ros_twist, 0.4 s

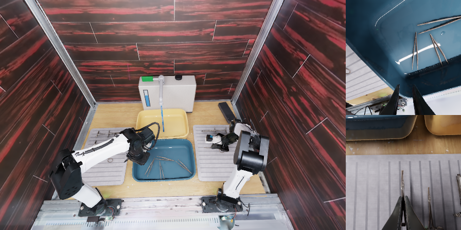R 299 -314 53, 6 52 -85, 100 -7 3, 7. L 195 111 110, -2 1 -100, -44 -90 0, 24. Camera -125 -57 894, 63 -1 -77, -3 -100 0

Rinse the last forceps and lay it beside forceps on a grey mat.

right_twist: {linear: {x: -0.003, y: -0.004, z: -0.021}, angular: {x: 0.00, y: -0.01, z: 0.01}}
right_gripper: {position: 0.000}
left_twist: {linear: {x: -0.001, y: -0.047, z: -0.014}, angular: {x: 0.01, y: -0.01, z: 0.00}}
left_gripper: {position: 0.024}
